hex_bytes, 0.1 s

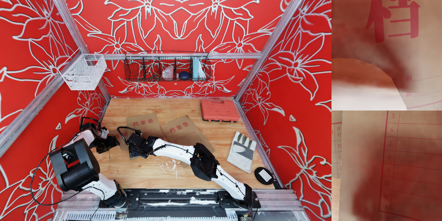R -181 752 305, -43 87 25, 88 33 34, 76. L -346 754 337, 23 94 24, 90 -31 31, 77. Camera 787, 0 76 65, 100 1 0

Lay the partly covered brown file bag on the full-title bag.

8267F77987FE7F480137C81280379780080080037B
